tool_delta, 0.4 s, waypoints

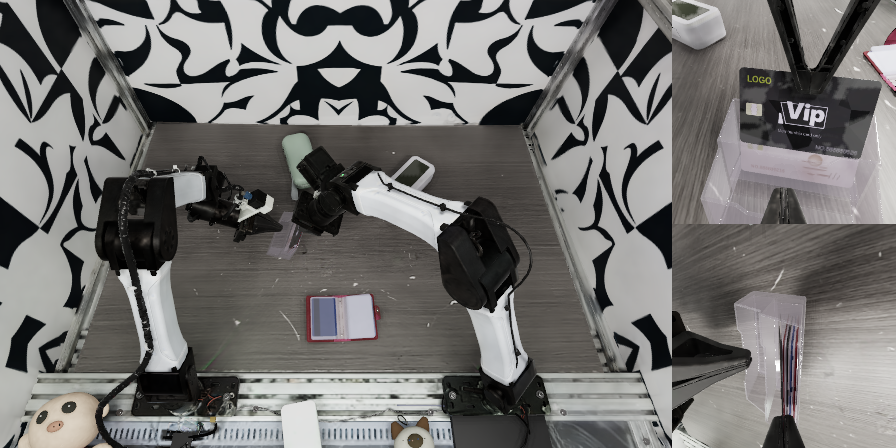R -67 745 436, -46 88 12, 86 47 -20, 0. L -135 786 458, 90 43 -5, -7 2 -100, 0. Camera 839, 1 86 51, 100 -1 0

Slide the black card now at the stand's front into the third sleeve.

R500495504494498503499 L473506504498490497500
